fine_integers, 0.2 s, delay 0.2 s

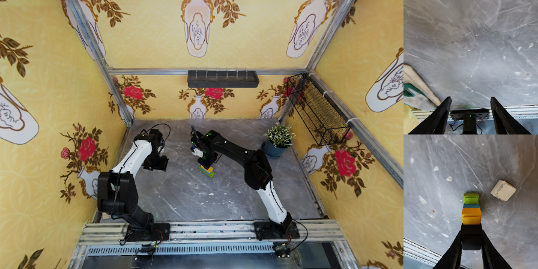R 313 14 76, 0 0 -100, 76 -65 0, 31. L 271 276 117, -2 0 -100, -9 -100 1, 67. Camera -133 58 885, 64 -1 -77, -2 -100 0
31304,1431,7632,-28469,-13175,15,3068,27092,27576,11743,31337,-1396,-233,6718

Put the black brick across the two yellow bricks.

31155,1400,6179,-28614,-13241,481,0,27114,27572,11743,31336,-1397,-228,6774
